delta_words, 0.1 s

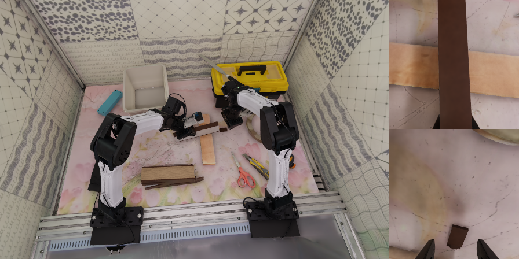R 169 876 566, -4 100 8, 37 9 -93, 44. L -7 867 516, 63 76 14, 22 0 -98, 22. Camera 920, 0 85 52, 100 0 0

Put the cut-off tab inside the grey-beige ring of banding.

R right 2 down 6 near 7 tipnear 4 cw 7 tipright 1 open 1 L right 0 close 22
